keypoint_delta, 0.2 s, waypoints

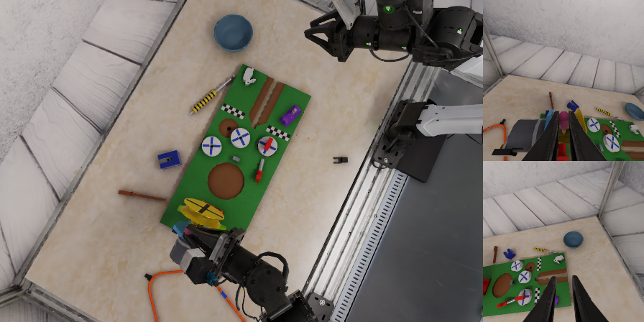R 151 564 351, -74 55 39, 55 16 82, 24. L -94 571 -64, -85 22 48, 44 -21 87, 12. Camera 845, 0 99 13, 100 0 0

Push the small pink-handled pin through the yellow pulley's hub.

R500500500502501504497499496 L501505501494500489505496510
